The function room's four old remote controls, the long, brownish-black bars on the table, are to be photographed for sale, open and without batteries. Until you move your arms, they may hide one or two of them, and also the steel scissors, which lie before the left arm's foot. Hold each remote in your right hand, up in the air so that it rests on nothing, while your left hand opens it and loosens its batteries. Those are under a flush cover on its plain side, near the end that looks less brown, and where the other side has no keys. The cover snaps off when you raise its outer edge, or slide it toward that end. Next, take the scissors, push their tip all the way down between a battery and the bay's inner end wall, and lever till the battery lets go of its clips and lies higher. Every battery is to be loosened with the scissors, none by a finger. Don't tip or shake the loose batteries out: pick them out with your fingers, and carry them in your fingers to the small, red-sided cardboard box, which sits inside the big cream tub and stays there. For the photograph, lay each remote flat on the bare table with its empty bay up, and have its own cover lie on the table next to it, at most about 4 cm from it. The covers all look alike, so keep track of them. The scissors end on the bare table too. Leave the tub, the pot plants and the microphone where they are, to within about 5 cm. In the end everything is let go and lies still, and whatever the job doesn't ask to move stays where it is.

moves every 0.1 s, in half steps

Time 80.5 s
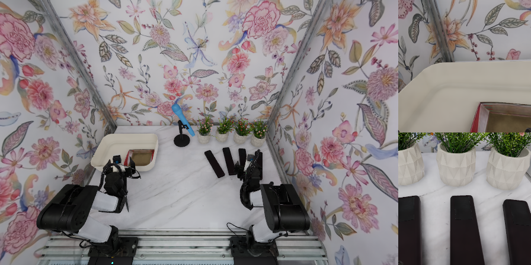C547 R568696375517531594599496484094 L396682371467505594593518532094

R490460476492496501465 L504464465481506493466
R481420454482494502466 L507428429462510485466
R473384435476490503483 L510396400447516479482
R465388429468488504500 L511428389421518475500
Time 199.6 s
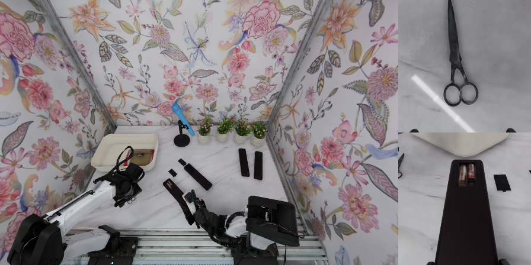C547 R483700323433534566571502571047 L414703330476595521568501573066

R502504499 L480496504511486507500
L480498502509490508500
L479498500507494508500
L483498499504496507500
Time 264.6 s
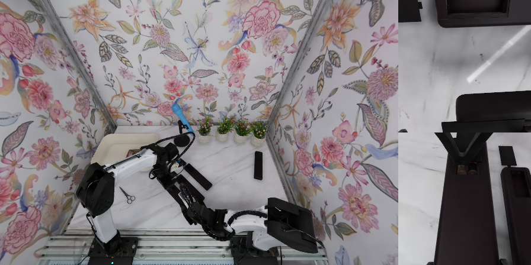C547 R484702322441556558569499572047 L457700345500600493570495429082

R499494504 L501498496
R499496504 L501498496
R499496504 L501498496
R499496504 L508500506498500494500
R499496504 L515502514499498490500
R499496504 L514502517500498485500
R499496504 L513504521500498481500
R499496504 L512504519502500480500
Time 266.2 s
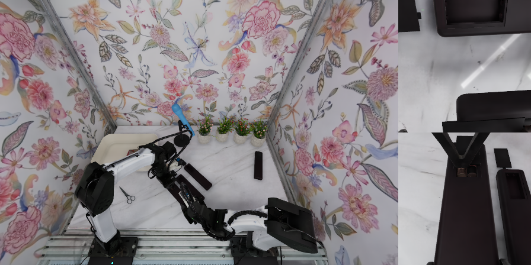C547 R484701323442555560571498570047 L458701346508599491570488429082

R496500495 L505498509
R496500495 L504498507
R496500495 L504498507
R496500495 L504498505
R496500495 L504498505
R496500495 L504498505
R496500495 L504498505
R496500495 L504498505
R496500495 L503498503
R496500495
R496500495
R497500497
R497500497
R497500497
R497500497
R497500497
R497500497
R497500497
hold
L501498502500500500495
L501498502500500500495
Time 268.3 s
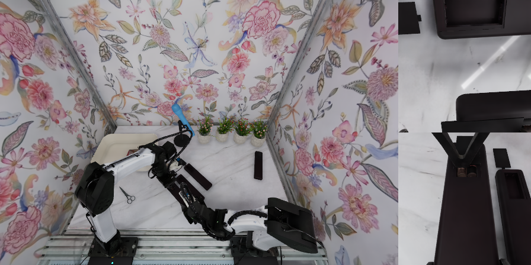C547 R484701323442554560571498570047 L458701346508599492569488429080

L501498502500498500492
L499500503500498500492
L499500503500498500492
L498502501500500500492
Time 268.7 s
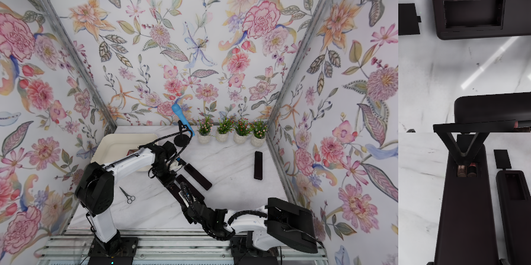C547 R484701323441554560571499570047 L459701347508599492569488429071

L499502503500500500492
L497502503500500500492
L495502504503500501492
L495502504503500501492
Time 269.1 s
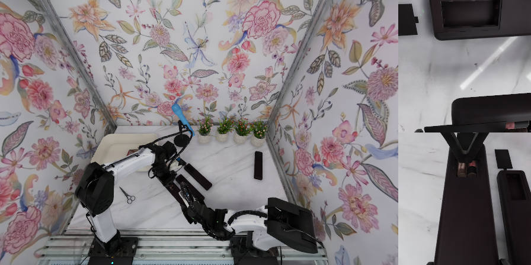C547 R484701323441554560571499571047 L459701346509599491569487429059

L495502504501500502492
L497502503501500502492
L495502504503500501492
L495502504503500501492
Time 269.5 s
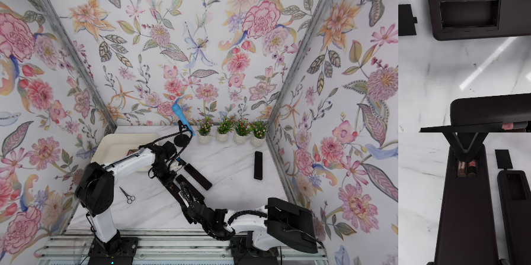C547 R484701323441554560571499571047 L459701346510599491569487429053

L495502504503500501495
L495502504501500502506
L497488503
L497472503
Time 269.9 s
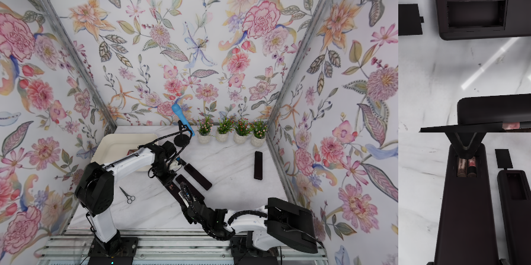C547 R484701323441554560571499571047 L458701347509599492570488429053

L491460497
R502504499 L485450492499500498500
R506510498 L454462487499502498500
R508512498 L428468485499502498500
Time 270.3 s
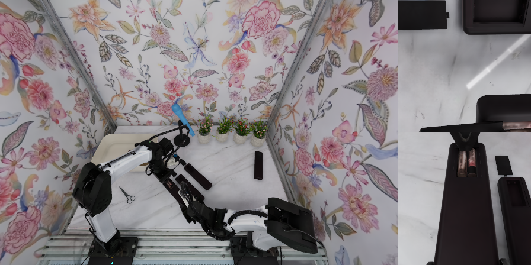C547 R482699323439552560571501571047 L453697351506600497572494431053

R510516497498500492490 L406476475498504501500
R516522499496502489490 L399486465494508502500
R521528502496504487490 L404496463494510500500
R523538499495502485490 L416496468495512497500
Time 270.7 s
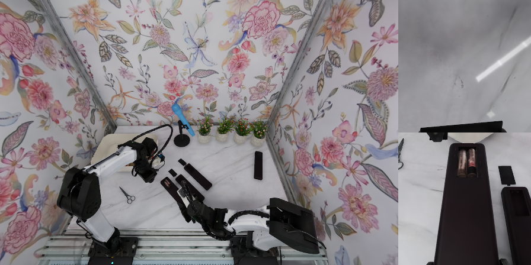C547 R481696323437549560570502571047 L435698350499600498575499433053

R522540495495502483490 L452528473498512492500
R521538493495500485490 L485560480499514490500
R519534494496500487490 L513588481498514486500
R513528496495500491490 L529596491499512484500
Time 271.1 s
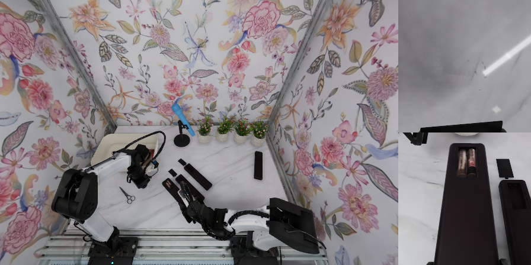C547 R482698323439552560571500571047 L424707347495600497573501432053

R511522496496500493490 L531576499501508483500
R508516498 L534552500501506483500
R504506499 L534520502501506483500
L534504500499504484500
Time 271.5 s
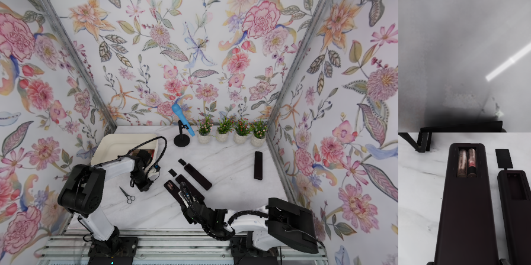C547 R484701322441555560571499571047 L424719349496600500572503431053

L530498490495504485500
L528496483493504485500
L529496478491506486500
L528496476489506485500
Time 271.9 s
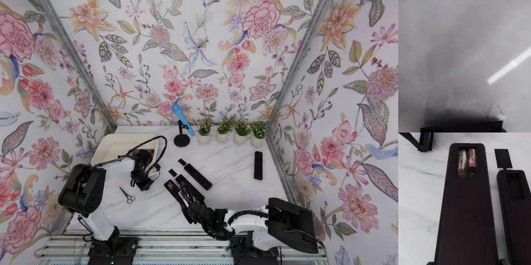C547 R484701323441555560571499571047 L424719350496600501572503431053

L526496477489504487500
L523496480490504488500
L519496486493502490500
L514496491496502493500
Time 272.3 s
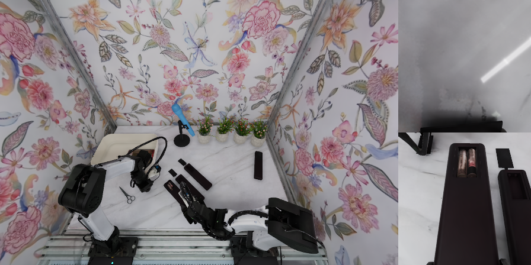C547 R484701322441555559571499571047 L426719347500600497571498430053

L508496499
L505496503
L502496506
L500496506
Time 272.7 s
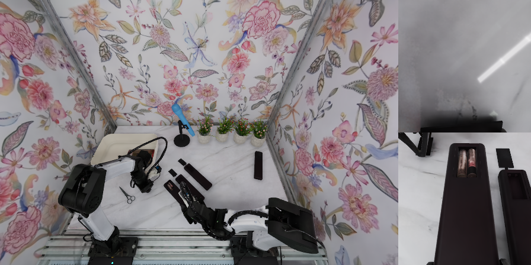C547 R484701322441555559571499571047 L427719346502600495571495430053

L500496506
L500496506
L500496506
L500498506
L499498504
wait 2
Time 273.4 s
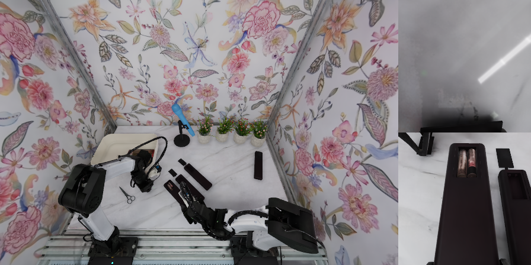C547 R484701322441555559571499571047 L427719347502600496571496430053

L499500503503500501514
L498500501501500502514
L498466501503500501509
L496434501
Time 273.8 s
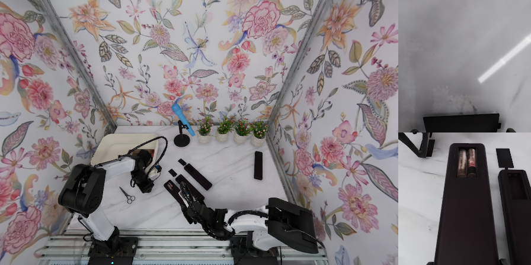C547 R484701322441555559571499571047 L428717347502600496571496430066

L490416495507480502500
L482414485511460503500
L472448465511434503500
L466476458512416505500
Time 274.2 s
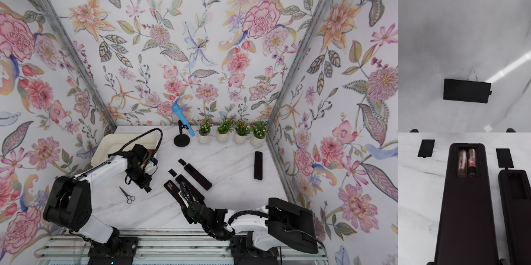C547 R484701322441555559571499571047 L427704347503600507582501442066

L460500454512404505500
L458508459516398505500
L460506467523396505500
L460502473527394506500
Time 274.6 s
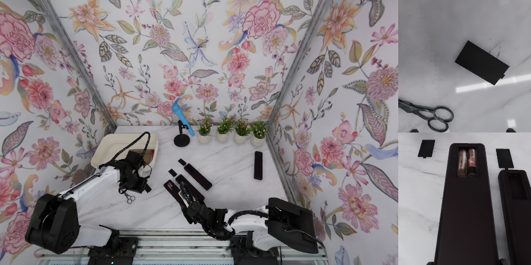C547 R484701322441555559571499571047 L421703339496599514599506484066

L459502475527394506500
L457502476527392506500
L454504473527392506500
L453504471527390506500
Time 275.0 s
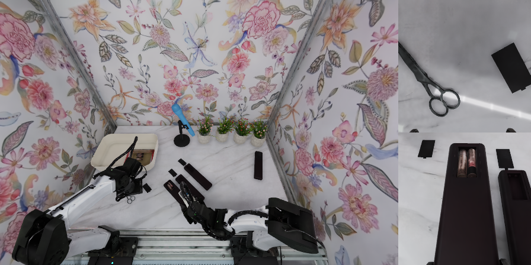C547 R484701322441555559571499571047 L417702334486597522594506532066

L455504470527390506500
L456504468527390504500
L464506474520420504500
L471506480512446505500
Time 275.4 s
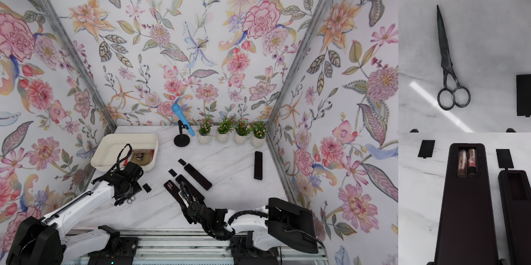C547 R484701322441555559571499571047 L414702332477594525572499570066

L477506486506470506500
L482508489502482506500
L484508490500488506500
L484508490498492507500
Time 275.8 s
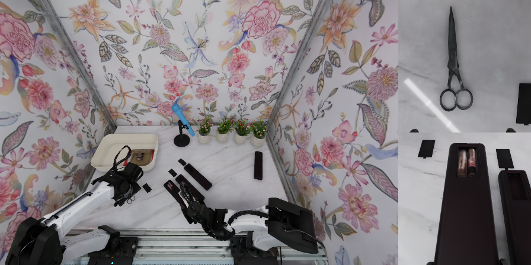C547 R484701322441555559571499571047 L413702331474593525565498576066

L486508490498494507500
L489506493497498505500
L494504495
hold
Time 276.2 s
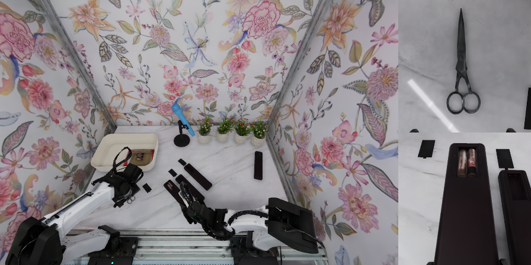C547 R484701322441555559571499571047 L412703330472593524564500577066

hold
hold
L470504539526498523481
L443506577554496546481
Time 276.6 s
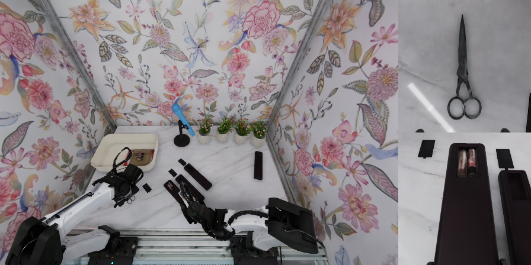C547 R484701322441555559571499571047 L411703331470592525564500577058

L430518590566496555489
L431518593568498556500
L447522576553500546500
L459522561539504536500
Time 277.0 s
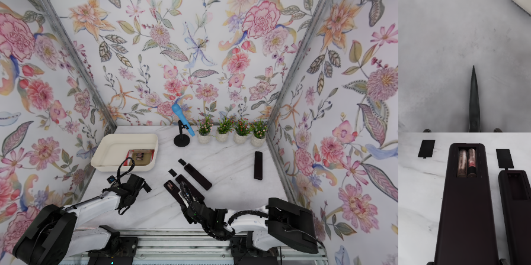C547 R484701322441555559571499571047 L399714337445571543564503577047

L476514550528502523500
L489512539523502512500
L498506534518502505500
L500506525513502502500
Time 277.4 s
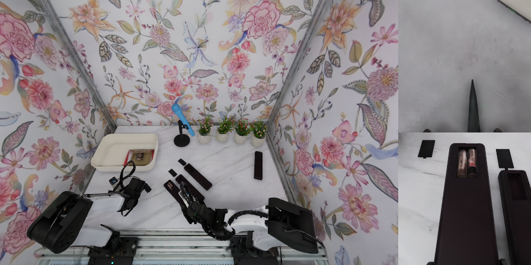C547 R484701322441555559571499571047 L396718340440564548564502577047

L500504519509500501500
L500506513
L499504509
L498502507
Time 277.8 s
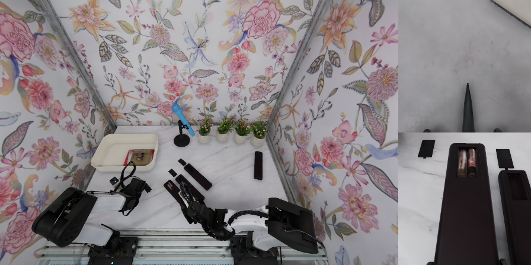C547 R484701322441555559571499571047 L396719341440562550564501577047

L499502504
L499502504
L499502504
L499502504
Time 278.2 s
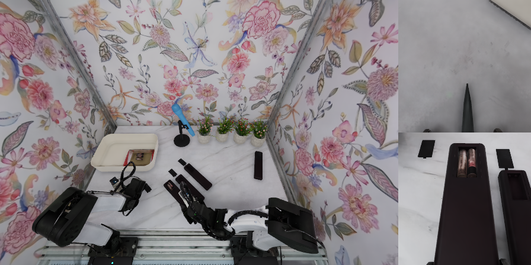C547 R484701322441555559571499571047 L396719341440562550564500577047

L499502504
hold
hold
hold
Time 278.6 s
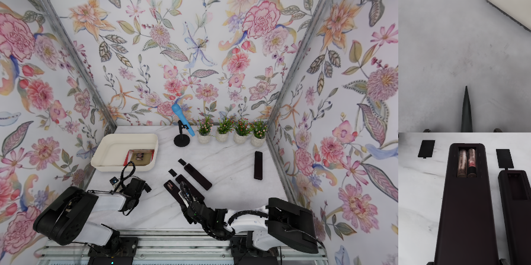C547 R484701322441555559571499571047 L396719342439561550564500577047

hold
L502502499498502501460
L502502499498502501460
L502502499498502501475
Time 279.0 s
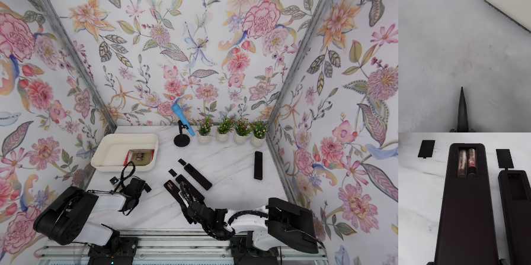C547 R484701322441555559571499571047 L396719342439561551564500577010

L502502499497502499491
L501502497497500499492
L501502497497500499492
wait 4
L512476484485504492492
L519450469472506486492
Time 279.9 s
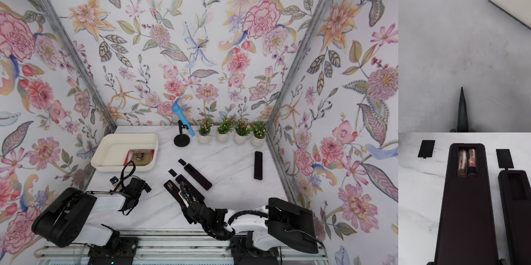C547 R484701322441555559571499571047 L397717341441564549565502576010

L556420463460506467492
L583408463451504453492
L607410460441504441492
L615420446435504435492
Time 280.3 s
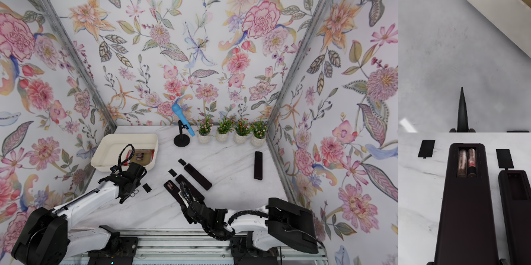C547 R484701322441555559571499571047 L408702343459581541569498573010

L623426446431504430492
L633432449432506425492
L644440456433506421492
L652444462433508416492
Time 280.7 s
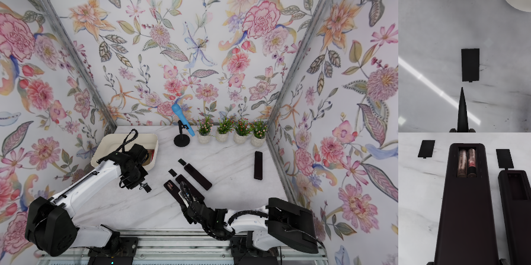C547 R484701322441555559571499571047 L431688340499599511571492570010

L653456466433508414492
L652460470432508412492
L647466474435510416492
L647464480437510415492
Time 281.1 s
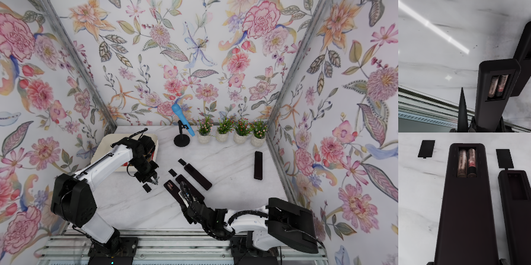C547 R484701322441555559571499571047 L452685338537590478570489571010

L622476488447508425492
L601488493452508434492
L565502500463506449492
L540512508472504459492
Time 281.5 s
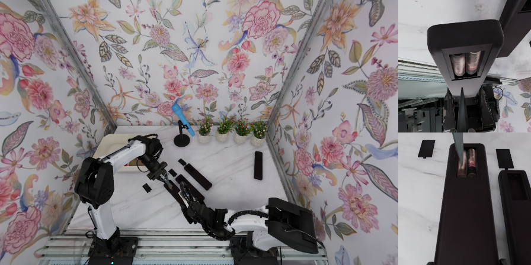C547 R484701322441555559571499571047 L465688338559568456569488572010

L521502506485502471492
L512490505494500481492
L511482501498500488492
L508482499498500492492
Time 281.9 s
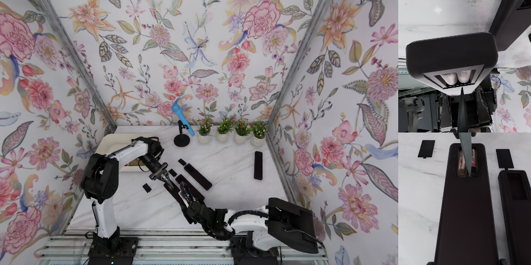C547 R484701322441555559571499571047 L467690339563561453568485572010

L506484500498500494492
L506486500498500494492
L506490500
L504494499
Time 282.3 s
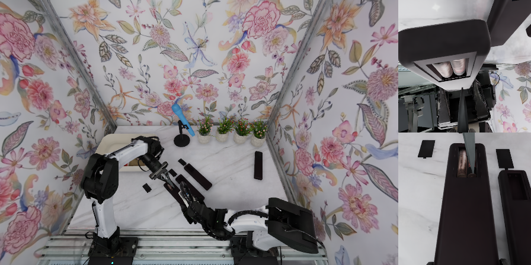C547 R484701322441555559571499571047 L467688339565560452568484572010

hold
hold
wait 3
L499510503
L495518506
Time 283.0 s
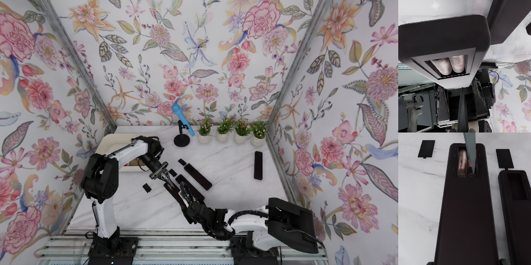C547 R484701322441555559571499571047 L467688339565559452568484572010

L497522503
L496522501
L496518501
L496518499
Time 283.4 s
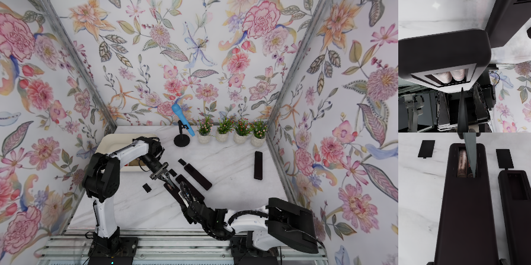C547 R484701322441555559571500571047 L468689339565559452568484572010

L496516499
L494516500
L494514500
L494514500
L496514499
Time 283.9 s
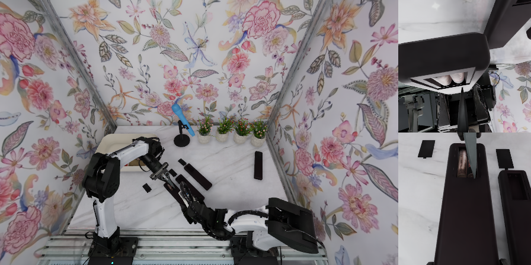C547 R484701322441555559571500571047 L467690339565559452568484572010

L496514499
L496510499
L496508499
L496508499
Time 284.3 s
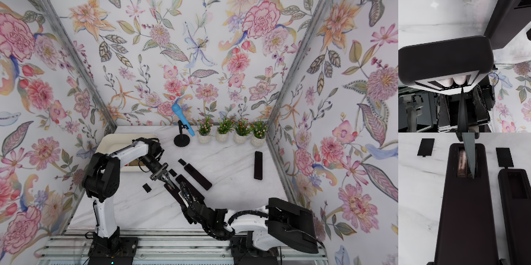C547 R484701322441555559571499571047 L467691339566558452567483572010

L496506499
R498498501 L496504501
R496496501 L498504501
R496496501 L498504501
R496496501 L498504501
R496498501 L498504501
R496498501 L498504501
R498498501
R496498501 L496502501
R498498501 L497502503
R498496501 L494506506
R498496501 L493508511503502503492
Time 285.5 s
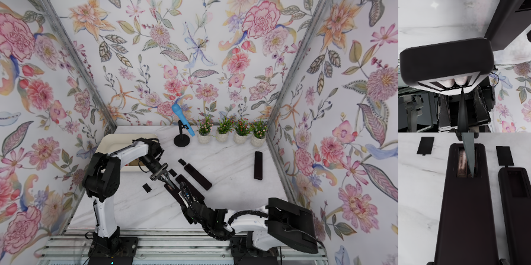C547 R484701322441556559570499571047 L467691339566558452567484572010

R496496501 L494508513511502507492
R496496501 L499504515516502512492
L502500512525502519492
R498496501 L506496511534500527492
